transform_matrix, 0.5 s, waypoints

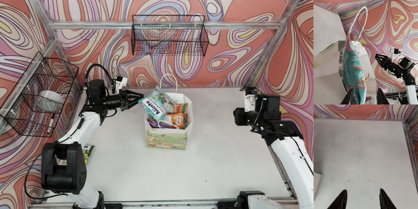R 327 -306 274, 76 -1 -65, -1 -100 1, 39. L 393 124 302, 27 -96 -11, -30 -19 94, 28. Camera -124 60 880, 64 -1 -77, -2 -100 0
right matrix: 0.653 -0.009 0.757 0.327 0.000 -1.000 -0.012 -0.306 0.757 0.008 -0.653 0.274; gripper: 0.039
left matrix: 0.915 -0.297 0.272 0.393 0.222 -0.191 -0.956 0.124 0.336 0.936 -0.109 0.302; gripper: 0.028

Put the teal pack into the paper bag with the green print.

right gripper: 0.040
left matrix: 0.919 -0.287 0.270 0.383 0.221 -0.192 -0.956 0.121 0.327 0.938 -0.113 0.292; gripper: 0.024
